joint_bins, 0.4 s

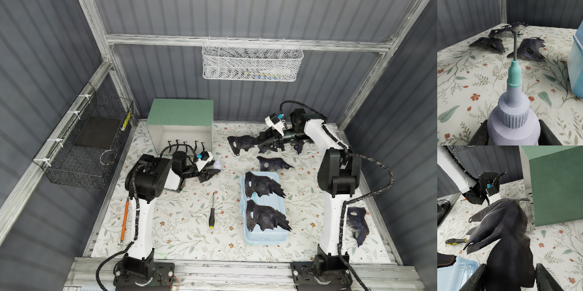R joints 2 131 115 -69 -72 -71, 453 -127 190, -1 95 -30, 97 -6 -23, 46. L joints -14 129 54 55 54 17, 423 59 46, 33 -92 -21, -94 -34 0, 43. Camera -114 58 877, 62 -1 -78, -1 -100 1

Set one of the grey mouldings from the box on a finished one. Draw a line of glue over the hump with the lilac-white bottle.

128 128 128 128 129 128 117 128 136 128 133 128 128 107
